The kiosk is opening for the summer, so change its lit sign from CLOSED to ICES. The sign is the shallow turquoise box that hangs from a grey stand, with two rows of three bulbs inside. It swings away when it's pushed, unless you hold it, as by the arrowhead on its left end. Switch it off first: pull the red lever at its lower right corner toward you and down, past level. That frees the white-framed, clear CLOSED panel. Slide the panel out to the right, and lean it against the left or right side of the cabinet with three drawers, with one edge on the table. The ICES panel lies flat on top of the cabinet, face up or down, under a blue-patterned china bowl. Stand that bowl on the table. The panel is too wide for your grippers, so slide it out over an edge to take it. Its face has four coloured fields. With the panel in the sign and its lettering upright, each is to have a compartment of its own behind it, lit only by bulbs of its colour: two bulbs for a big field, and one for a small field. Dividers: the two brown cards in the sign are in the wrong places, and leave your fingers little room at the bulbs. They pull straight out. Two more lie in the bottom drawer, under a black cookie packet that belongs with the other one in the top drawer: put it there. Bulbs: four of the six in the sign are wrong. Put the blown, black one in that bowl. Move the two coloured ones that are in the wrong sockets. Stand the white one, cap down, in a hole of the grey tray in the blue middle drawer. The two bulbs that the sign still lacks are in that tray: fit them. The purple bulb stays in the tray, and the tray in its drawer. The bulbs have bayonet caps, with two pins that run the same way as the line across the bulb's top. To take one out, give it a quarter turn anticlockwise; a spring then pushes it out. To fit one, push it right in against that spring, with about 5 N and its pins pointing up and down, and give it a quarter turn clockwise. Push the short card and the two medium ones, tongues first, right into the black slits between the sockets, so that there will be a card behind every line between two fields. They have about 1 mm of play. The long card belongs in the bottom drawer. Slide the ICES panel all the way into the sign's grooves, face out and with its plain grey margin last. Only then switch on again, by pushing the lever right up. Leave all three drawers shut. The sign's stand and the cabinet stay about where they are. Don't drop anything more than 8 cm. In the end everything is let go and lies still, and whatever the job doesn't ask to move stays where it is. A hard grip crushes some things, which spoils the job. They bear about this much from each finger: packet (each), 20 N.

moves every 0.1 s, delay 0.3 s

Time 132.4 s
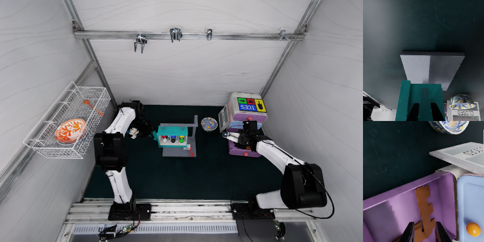C551 R587694372496578563529441575025 L466688370541591497502502600010

R471492485510513516500
R470491485511514517500
R470489486512516518500
R473489487511514517500
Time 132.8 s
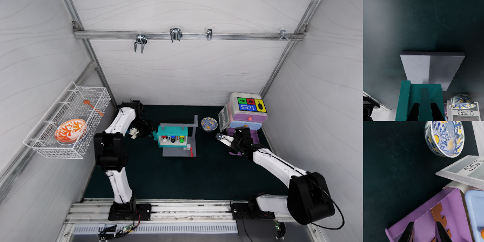C551 R573693366488572569543442569025 L466688370541591497502502600010

R473488487512515518500
R473486488512517519500
R475488488512515518500
R475487489512517519500
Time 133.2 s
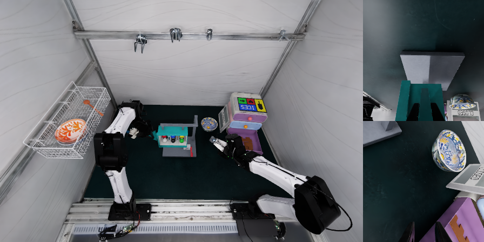C551 R563692362485566574555443561025 L466688370541591497502502600010

R475488489513518520500
R477489491511516518500
R476492492511517520500
R476491493512518521500
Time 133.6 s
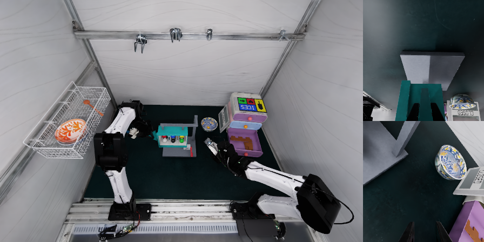C551 R552690357483557581568448551025 L466688370541591497502502600010

R479491494511516519500
R476489496512516521500
R473485499513517524500
R476483500512514521500
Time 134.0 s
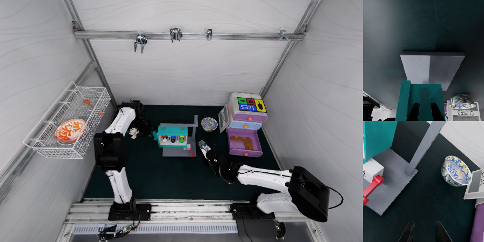C551 R540691353482548586579455541025 L466688370541591497502502600010

R472480502512514524506
R470478505513516526506
R475481503511513522500
R473485503511512523500
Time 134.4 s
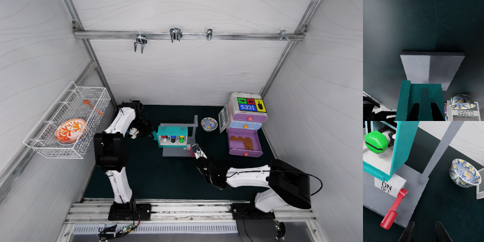C551 R531692351485540591588464531026 L466688370541591497502502600010

R473484504512514525500
R475485504511512521500
R472486502511511522507
R471485503511512524507
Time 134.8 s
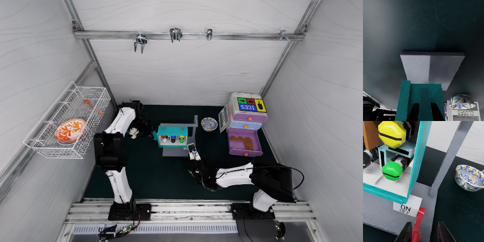C551 R519690353488528595596481518030 L466688370541591497502502600010

R476486503510511521500
R474489501509511522500
R477489500509511521500
R476489500509511520500
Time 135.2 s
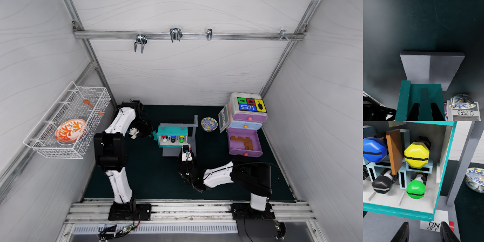C551 R509690354490519598599495511037 L466688370541591497502502600010

R481492500508509517505
R487493500506509515505
R490493500505508513500
R491493499505507511500
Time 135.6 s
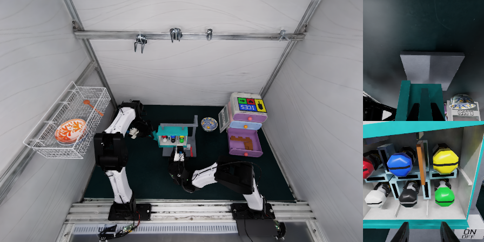C551 R499689356495510599599511504038 L466688370541591497502502600010

R495496497503505508500
R499498499502504505500
R502499501501503502500
R501498504501502502500
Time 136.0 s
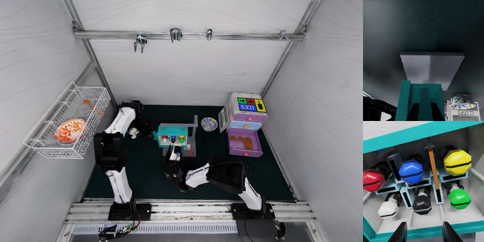C551 R494687358500504600597524500041 L466688370541591497502502600010

R502500506
R501501507
R502501506500502519500
R502502503500503537500
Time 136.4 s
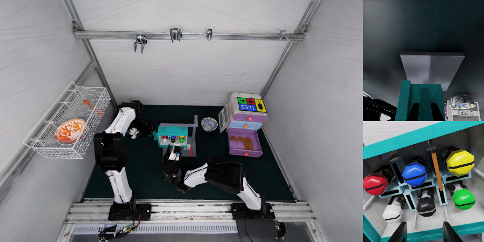C551 R494687358500503600596526499041 L466688370541591497502502600010

R501502500500502552500
R501502499500502560500
R501502499500502565500
R501501499500502567500
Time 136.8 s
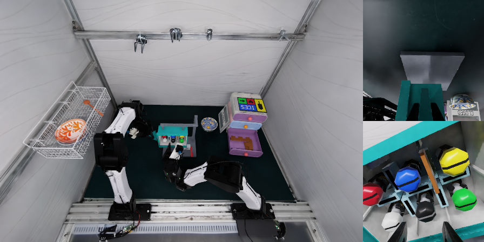C551 R494686360501503600590544498041 L466688370541591497502502600010

R501502499500502567500
R501502499500502567500
R501503499499502549500
R502503499499502530500
